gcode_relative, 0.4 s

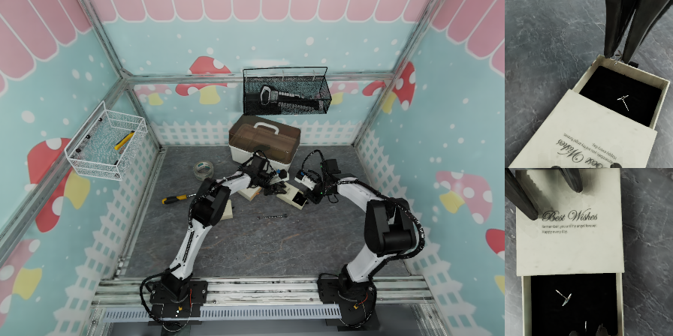R 369 -209 68, 30 38 -87, 79 -61 0, 6. L 411 -114 50, -9 -88 -48, -99 10 -1, 26. Camera -124 46 887, 62 -1 -78, -1 -100 1

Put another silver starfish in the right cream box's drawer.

T1 G91 G1 X-0.2 Y0.0 Z-15.3 A0.0 B0.0 C0.1 S1.9
T2 G91 G1 X0.0 Y0.0 Z0.0 A0.0 B0.0 C0.0 S26.6
